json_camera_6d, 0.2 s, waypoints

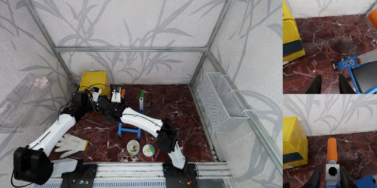R -135 29 789, 10 -45 89, 99 8 -7, 34. L -249 63 831, 46 -11 88, 89 12 -44, 30. Camera 903, 1 -63 -77
{"right": {"position": [-0.135, 0.029, 0.789], "rotation": [0.046, -0.891, -0.452, 0.994, 0.085, -0.067], "gripper": 0.034}, "left": {"position": [-0.249, 0.063, 0.831], "rotation": [0.052, -0.987, -0.153, 0.888, 0.116, -0.445], "gripper": 0.030}}

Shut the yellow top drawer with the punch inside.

{"right": {"position": [-0.134, 0.031, 0.790], "rotation": [0.037, -0.892, -0.451, 0.994, 0.079, -0.074], "gripper": 0.037}, "left": {"position": [-0.249, 0.063, 0.831], "rotation": [0.052, -0.987, -0.151, 0.888, 0.115, -0.446], "gripper": 0.030}}
